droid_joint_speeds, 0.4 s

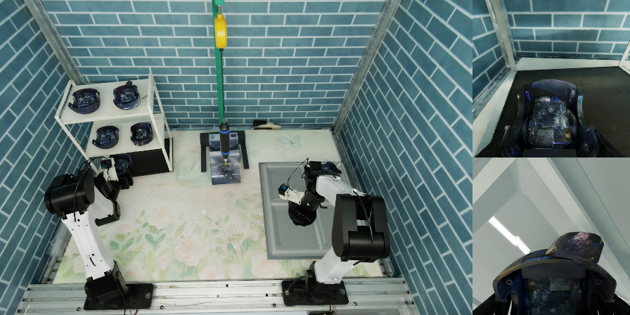R joints -3 91 50 -47 -4 -56, 260 -309 37, 4 7 -100, 79 -61 -1, 84. L joints 19 130 42 77 16 3, 475 423 43, 98 6 -19, 6 -100 1, 76. Camera -148 -47 896, 62 -2 -78, -2 -100 1

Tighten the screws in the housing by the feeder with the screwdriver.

[0.00, -0.21, 0.32, -0.47, -0.04, -0.02, 0.09, 0.08, -0.28, -0.41, 0.13, 0.08, 0.02, 0.30]
